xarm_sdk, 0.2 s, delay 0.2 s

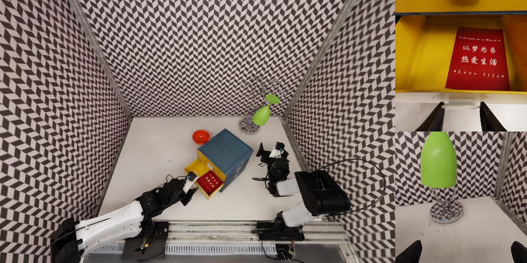R 375 -323 155, 98 -18 -6, -19 -98 -3, 93. L 169 91 121, 55 -59 -59, -74 -68 0, 38. Camera -113 55 889, 63 2 -78, 1 -100 -2
right.set_servo_cartesian([374.6, -322.9, 154.6, -156.0, -86.3, -34.7])
right.set_gripper_position(850)
left.set_servo_cartesian([169.0, 91.2, 121.4, -179.9, -53.7, -47.5])
left.set_gripper_position(346)

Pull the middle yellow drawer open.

right.set_servo_cartesian([374.6, -322.9, 154.7, -155.8, -86.3, -34.9])
left.set_servo_cartesian([140.1, 121.0, 121.1, -179.6, -40.3, -47.8])
left.set_gripper_position(307)
